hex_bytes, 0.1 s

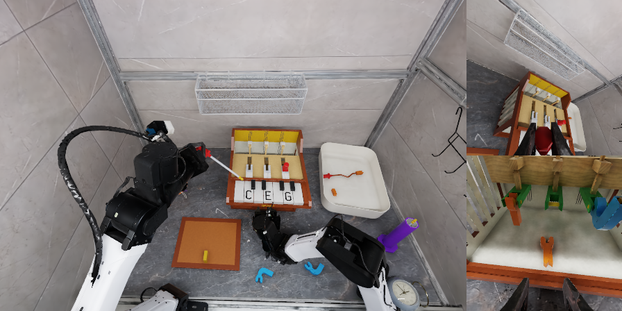R 104 829 467, -2 33 94, 100 -2 3, 37. L -98 408 404, 27 26 93, 79 -61 -6, 17. Camera 877, -2 73 68, 100 2 0

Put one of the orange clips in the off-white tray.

8017F982180080080098A800800800800800800FFF
